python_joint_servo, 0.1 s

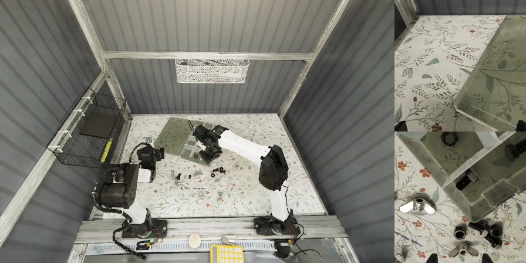R joints 46 119 106 -70 3 13, 301 -1 117, 10 5 -99, 54 -84 1, 37. L joints -2 93 25 43 -13 0, 399 327 81, 89 19 -42, 16 -98 -9, 94. Camera -129 71 877, 63 -1 -77, -2 -100 0
right.servo_j([0.804, 2.081, 1.847, -1.222, 0.049, 0.235])
right.gripper.move(0.037)
left.servo_j([-0.039, 1.622, 0.436, 0.755, -0.224, -0.005])
left.gripper.move(0.094)

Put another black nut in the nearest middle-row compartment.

right.servo_j([0.837, 1.930, 1.620, -1.100, 0.069, 0.416])
right.gripper.move(0.038)
